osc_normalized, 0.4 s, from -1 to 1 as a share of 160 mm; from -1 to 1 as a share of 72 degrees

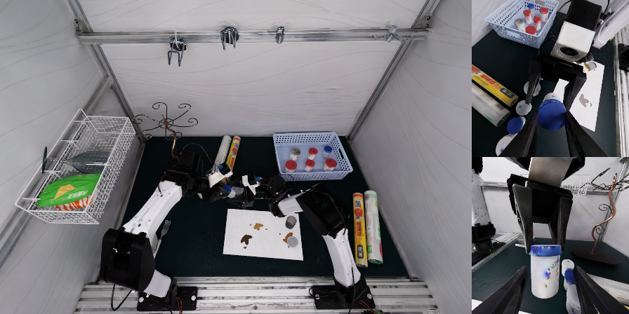R 342 88 141, -6 99 10, 100 5 5, 65. L 330 109 180, 20 -73 -66, -94 -33 8, 38. Camera -83 62 905, 62 0 -78, -1 -100 -1

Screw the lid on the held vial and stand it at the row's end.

[-0.029, -0.301, -0.005, -0.036, 0.031, -0.042, -0.42, 0.019, 0.017, -0.011, 0.019, -0.002, -0.011, 0.33]
